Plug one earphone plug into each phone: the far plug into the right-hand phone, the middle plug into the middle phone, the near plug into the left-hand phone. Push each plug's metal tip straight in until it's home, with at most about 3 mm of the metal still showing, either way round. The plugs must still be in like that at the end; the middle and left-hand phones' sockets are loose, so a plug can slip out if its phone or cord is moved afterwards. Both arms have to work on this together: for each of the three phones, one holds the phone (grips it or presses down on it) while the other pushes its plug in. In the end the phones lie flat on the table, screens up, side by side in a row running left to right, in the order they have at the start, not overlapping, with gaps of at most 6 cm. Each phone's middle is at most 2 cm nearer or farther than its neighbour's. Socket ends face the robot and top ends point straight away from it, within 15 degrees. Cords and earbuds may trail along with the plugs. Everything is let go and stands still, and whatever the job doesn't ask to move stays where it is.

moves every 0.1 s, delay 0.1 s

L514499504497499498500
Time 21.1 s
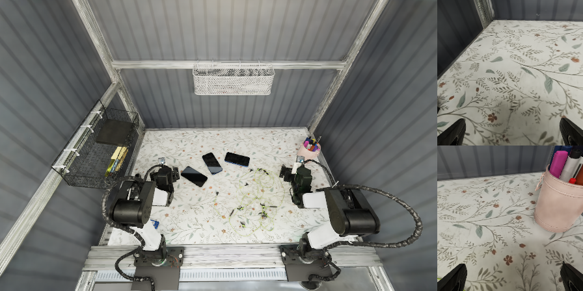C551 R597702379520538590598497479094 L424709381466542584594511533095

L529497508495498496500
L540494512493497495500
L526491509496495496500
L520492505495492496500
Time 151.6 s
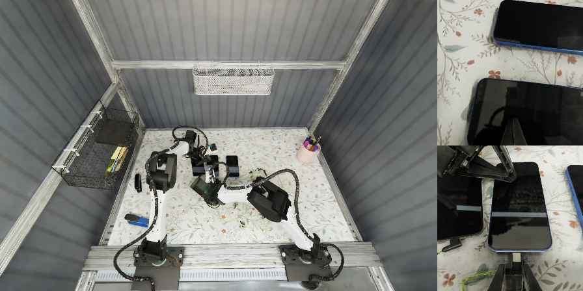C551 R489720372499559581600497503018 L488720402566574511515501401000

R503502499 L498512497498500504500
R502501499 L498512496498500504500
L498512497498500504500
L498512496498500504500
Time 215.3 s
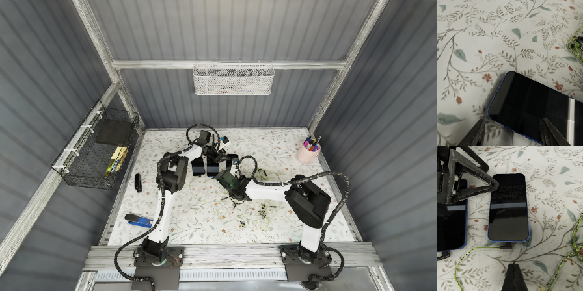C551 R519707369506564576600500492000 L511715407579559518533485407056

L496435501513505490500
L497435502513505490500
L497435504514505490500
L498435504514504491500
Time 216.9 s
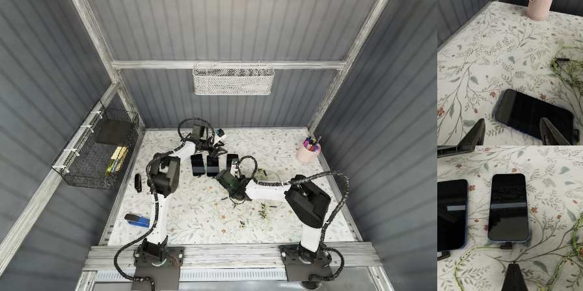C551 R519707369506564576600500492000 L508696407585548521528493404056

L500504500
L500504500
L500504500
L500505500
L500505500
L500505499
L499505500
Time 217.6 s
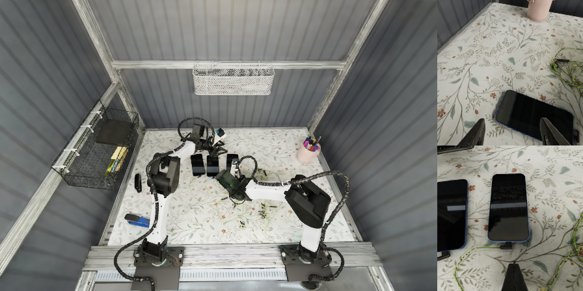C551 R519707369506564576600500492000 L508696407585548521528493404056

L499505500
L500505500
L500504500
L500504501
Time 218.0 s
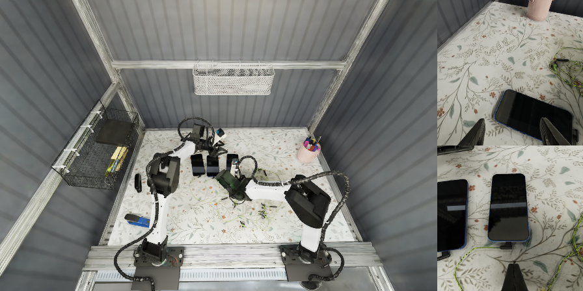C551 R519707369506564576600500492000 L508696407585548521528493404056

L500504500
L500504500
R500496496500500499540 L500504500
R500492493500500500540 L500504500
R501489490500500500540 L500504500
R503486490500501500521 L500503500
R504487493500502500512 L500503500
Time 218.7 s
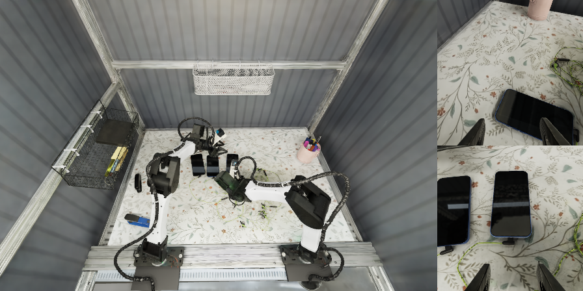C551 R518706367505565576600500494052 L508696407585549521528493404056

R505491496 L500503500
R505494499 L500502500
R504493500
R503492501
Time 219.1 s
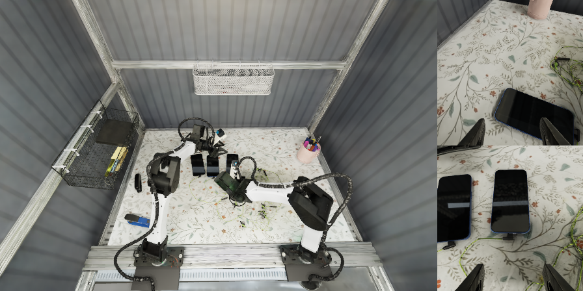C551 R518705365505566575600500493059 L508697407585549521528492404056

R503492501
R502492502
R501492502
R500493502
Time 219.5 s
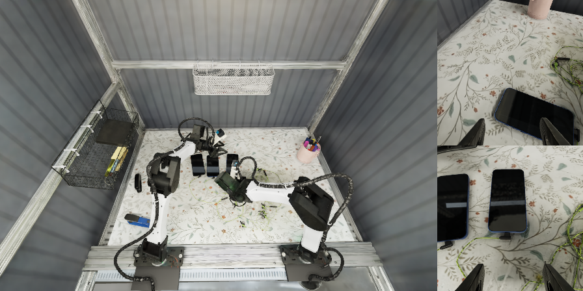C551 R519705365506566575600499492059 L508697407585549521528492404056

R499496502
R500498501
hold
hold
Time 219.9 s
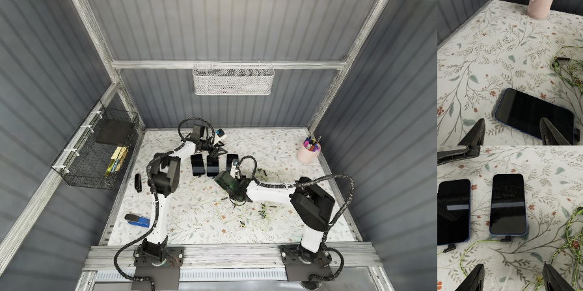C551 R519703366506565576600500492059 L508697407585549521528492404056

hold
hold
hold
hold
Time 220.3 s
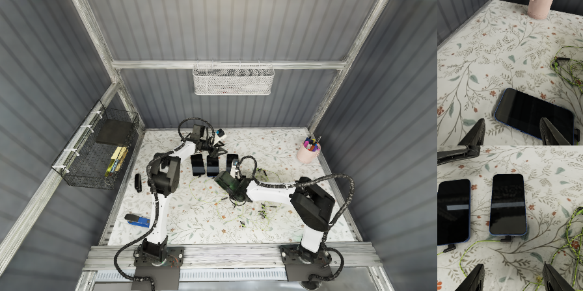C551 R519703366506565576600500492059 L508697407585549521528492404056

hold
hold
hold
hold
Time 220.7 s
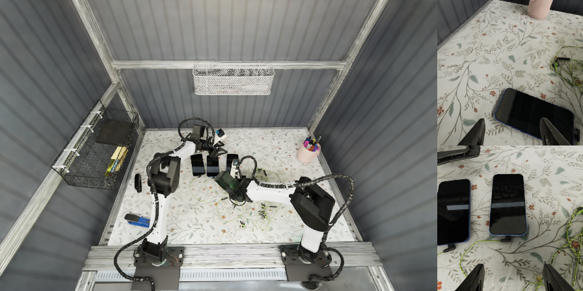C551 R519703366506565576600500492059 L508697407585549521528492404056

hold
hold
hold
hold
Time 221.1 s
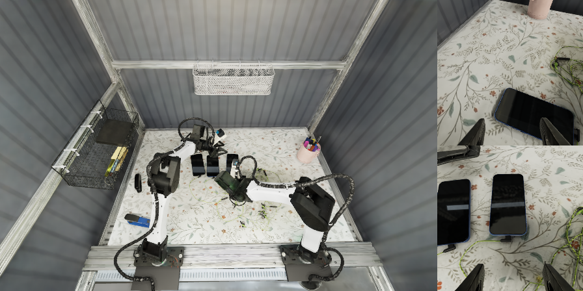C551 R519703366506565576600500492059 L508697407585549521528492404056

done
